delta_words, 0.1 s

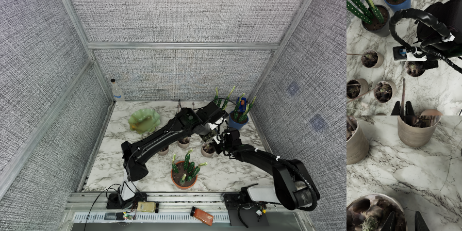R 251 805 448, -39 72 57, 78 -7 62, 23. L 169 579 386, 42 81 41, 50 18 -85, 7. Camera 876, 0 77 64, 100 -1 0

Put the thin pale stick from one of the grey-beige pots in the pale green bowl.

R right 2 up 27 near 8 tipnear 2 cw 1 tipright 1 open 1 L left 52 up 84 near 11 tipaway 14 cw 5 tipright 7 close 6
